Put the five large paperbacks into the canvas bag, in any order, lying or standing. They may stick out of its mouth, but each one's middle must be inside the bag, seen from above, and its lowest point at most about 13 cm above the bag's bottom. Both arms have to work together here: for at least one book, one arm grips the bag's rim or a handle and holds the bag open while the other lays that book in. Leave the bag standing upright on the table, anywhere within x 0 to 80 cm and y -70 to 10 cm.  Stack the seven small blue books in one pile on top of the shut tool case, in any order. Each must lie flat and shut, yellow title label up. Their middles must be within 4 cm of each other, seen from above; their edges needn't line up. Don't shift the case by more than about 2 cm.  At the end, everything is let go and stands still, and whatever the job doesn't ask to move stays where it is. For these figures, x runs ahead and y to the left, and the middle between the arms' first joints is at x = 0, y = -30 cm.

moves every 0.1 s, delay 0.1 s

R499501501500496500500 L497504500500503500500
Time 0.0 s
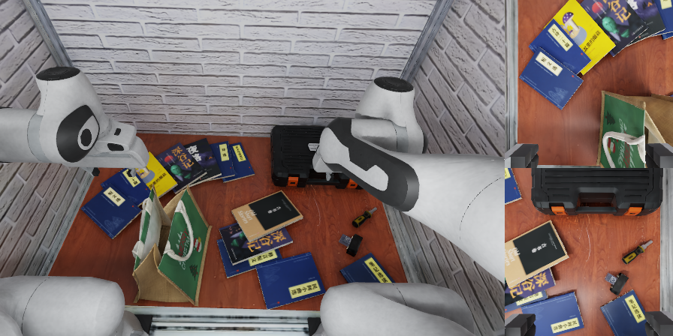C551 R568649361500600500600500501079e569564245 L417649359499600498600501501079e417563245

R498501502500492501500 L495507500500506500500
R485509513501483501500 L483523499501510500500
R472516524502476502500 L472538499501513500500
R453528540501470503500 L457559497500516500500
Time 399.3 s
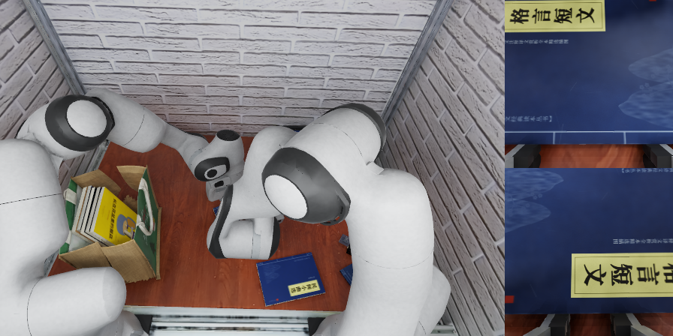C551 R507724357494599515592500539029e532578316 L493725390507599484408501461076e412601349

R492489519504501503500 L511495475496502500500
R492485519505501503500 L511491475496502500500
R489482528507496504500 L504488481496497500500
R486479536508491505500 L498485487496492500500
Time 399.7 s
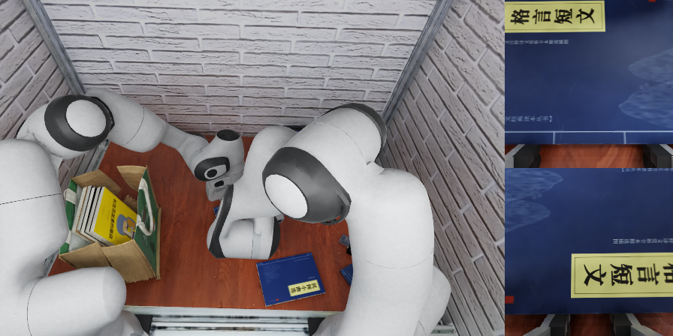C551 R507724358494599515592500539029e532578317 L493724391507599485408501461076e411601349

R482478546509484505500 L489486495495485500500
R478478553509480506500 L483486500495481500500
R475479557509477506500 L480486503495478500500
R473480559509476506500 L481485505496478499500
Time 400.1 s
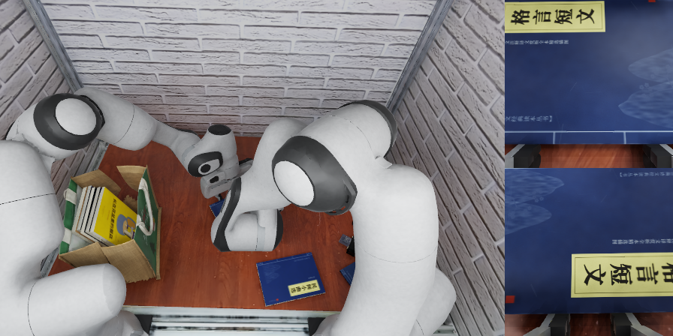C551 R506722365489598518585500553029e537578320 L486723395510598485415501447076e406600348

R473477557508478506500 L485479505497480499500
R473473553508480506500 L489474504497482499500
R474464544507486507500 L496465500497488500500
R475456535507491507500 L502457496497493500500
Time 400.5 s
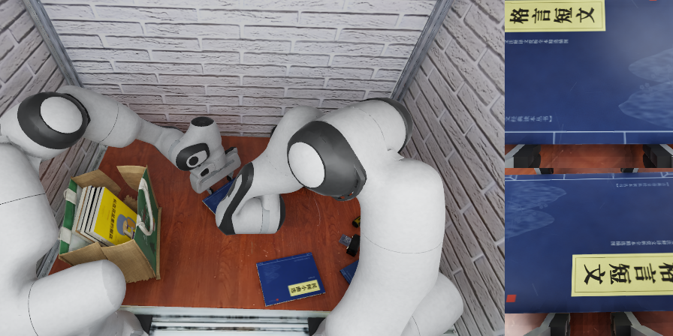C551 R503719376482596519573500568029e543579325 L478720402514598486427501431076e401599347

R477453526506495507500 L508454491497497500500
R479450520506497506500 L511455486496500500500
R480454514506498506500 L513464482496501500500
R481459511506499506500 L515472479495501500500
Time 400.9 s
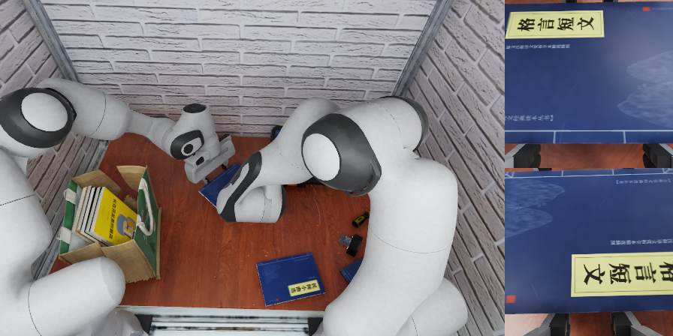C551 R500712384475594523568500573029e548577326 L473710408516598489433502426076e398594343

R483467507504499505500 L517482476495502500500
R485473506504499504500 L519489475495502499500
R485476505504499503500 L519492474495502499500
R485477505504499503500 L519493474495501499500
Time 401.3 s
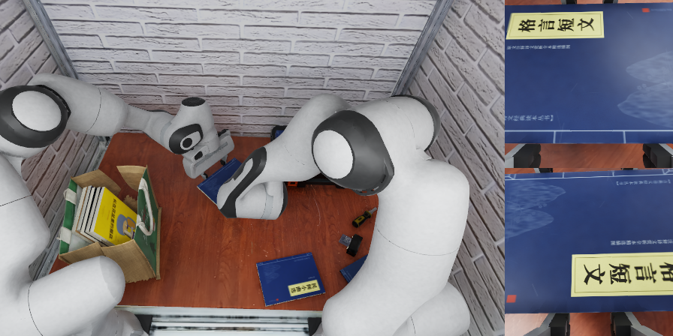C551 R500709385473593524568501574029e551575325 L473706409515598489433502426076e398592341

R485477505504499502500 L519493474495501499500
R485477505504499502500 L519493475495501499500
R485477506504499502500 L519493475495502499500
R485477506504499502500 L519493475495502499500
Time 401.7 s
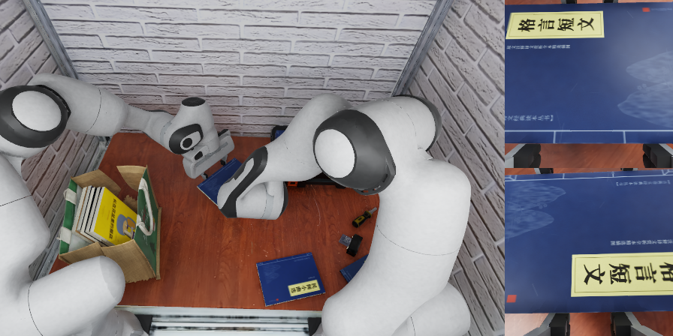C551 R500709385472593524568502574029e552575325 L473706409515598489433502426076e398592341

R487472507504499502500 L520490476495501499500
R488467508504498502500 L521487476495500499500
R493454511504496502500 L526476479495499499500
R498443514504495502500 L529466481495498499500
R503431517503494502500 L534455484495496500500
R507424518503493502500 L537449485496495500500
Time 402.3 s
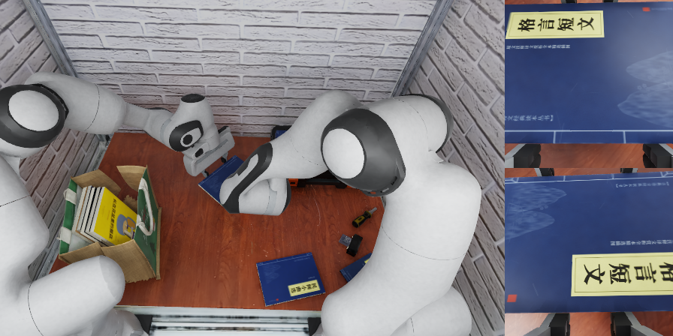C551 R502704387471593523566502575029e555572322 L474702410517598489435502424076e398590340

R512425520504491501500 L542449486496493501500
R516431521504490501500 L546452486496492501500
R520445523503488501500 L551462488495491500500
R521457525503488501500 L553471491495490500500
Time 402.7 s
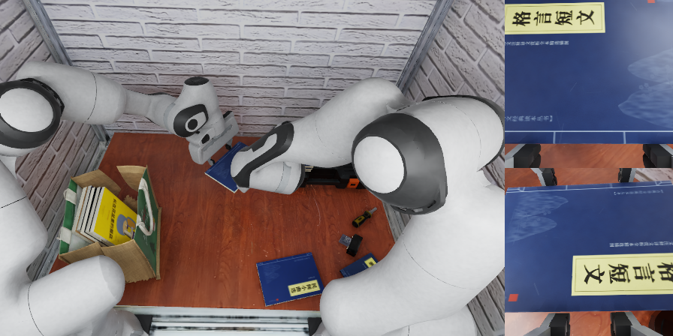C551 R508690392469593521560501580029e561566312 L479690413518598491441503420076e400587338

R514469522502490502500 L548480490495493500500
R513478523502490502500 L549487492495493500500
R514484525501489503500 L550492494495492500500
R510486522501490503500 L547495493495493500500
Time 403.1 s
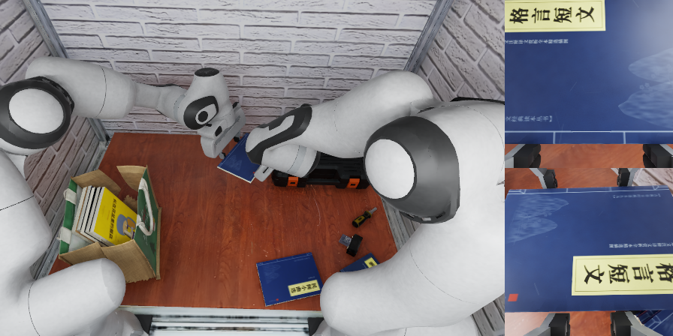C551 R520682399468593519549499587029e565563307 L488683416519598493451503413076e406586339

R513489526500489503500 L551495497495492499500
R515492528500488503500 L554496500495491498500
R510494526499490503500 L550496499496493497500
R512496528499489502500 L552495501496492497500
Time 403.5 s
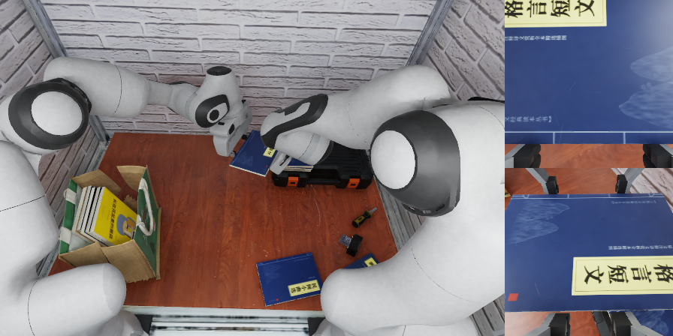C551 R528680405466593517541498591029e567564308 L495683419518598495460502409076e411588341

R513497529499488502500 L554494503496491497500
R508497526499489502500 L550493501496493497500
R511497527499489502500 L553492503497492498500
R513497529498488502500 L555491505497491498500
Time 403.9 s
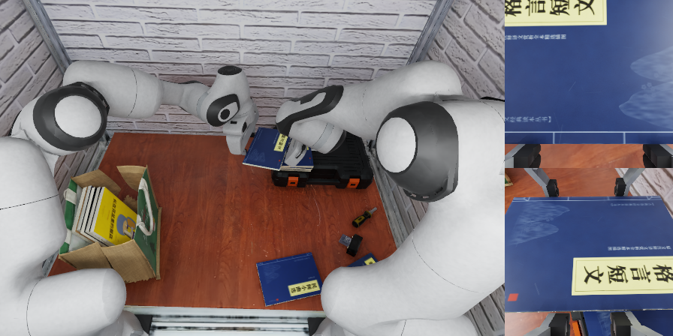C551 R538680412465593513531498595029e572566312 L503684423520598496470502405076e416592344

R508497525498489502500 L551490503498492498500
R510497526498488502500 L554489505498492497500
R511497527498487502500 L555488506498491497500
R506497523498489502500 L551487505498493497500
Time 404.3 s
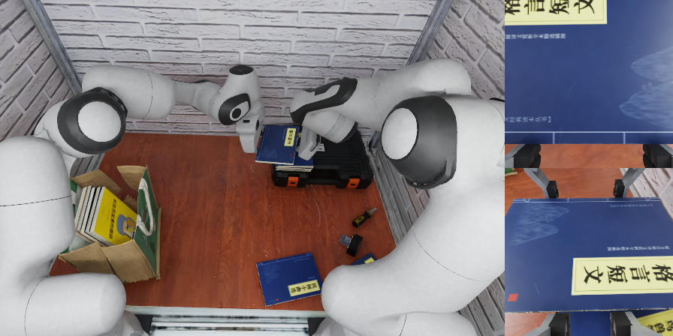C551 R548680421464593509520498598029e577569318 L513685427520598498481502402076e424597347

R505497523498490502500 L550487505499493497500
R502498521498490502500 L548486505499494497500
R500497518498490502500 L546485504499494498500
R497497516498491502500 L543484503499495498500
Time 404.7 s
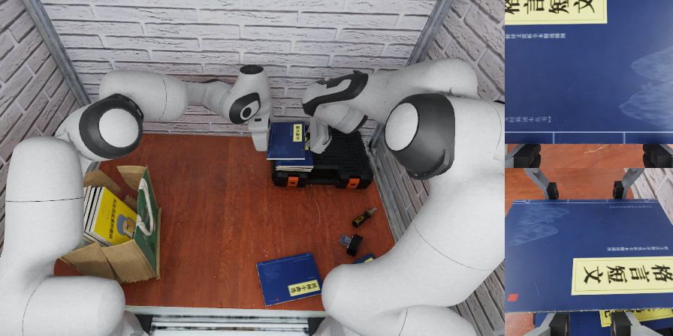C551 R556681427463593505510499599029e581573323 L520686430521598499491501400076e430601348

R491496510498494502500 L537483500500498498500
R488497507498495502500 L535484499500499497500
R486498505498495501500 L533485498500499497500
R486498504498495501500 L533485497500499497500
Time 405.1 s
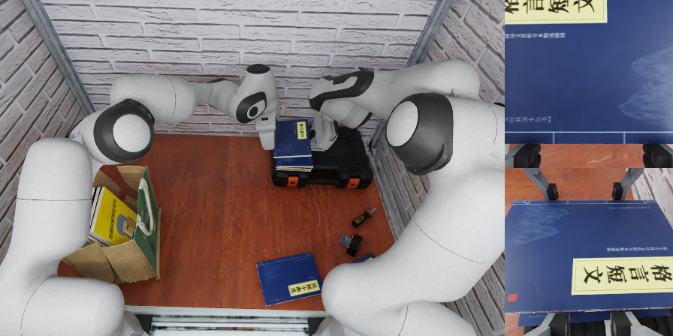C551 R560681431462593504506498600029e584575326 L524687432520598500496501400076e434604349

R487498504497495501500 L533485497
R486498503497495501500 L532484497501499497500
R484500501497496501500 L530485496
R482503499498497501500 L528487495
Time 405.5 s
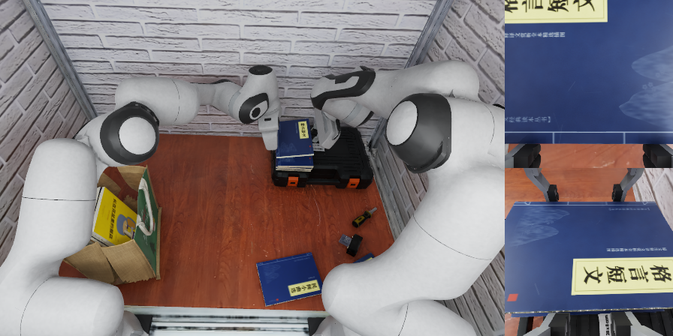C551 R562682433463593503503499600029e585577328 L526688433521598500498500400076e436607350

R480502498498497501500 L526486495501502498500
R480500497498498501500 L526484495501502497500
R480497498 L526482496501502497500
R480496498 L526480496502502497500
